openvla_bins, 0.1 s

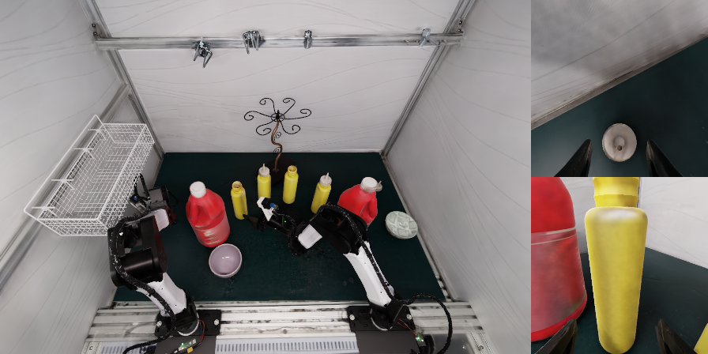R -58 129 940, -87 -37 32, 49 -67 56, 72. L -450 165 934, -62 19 76, 49 -67 56, 50. Camera 880, 0 -64 -76

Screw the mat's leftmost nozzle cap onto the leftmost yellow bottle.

127 128 128 128 128 128 197 128 128 128 128 128 128 138
